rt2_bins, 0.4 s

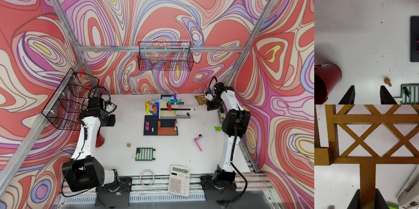R 479 -361 98, 15 7 -99, 20 -98 -4, 18. L 310 338 201, 41 -6 -91, -4 -100 5, 34. Camera -123 65 890, 64 -2 -77, -2 -100 1

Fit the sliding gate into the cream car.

0 111 138 159 130 116 130 255 124 114 130 132 118 107 157
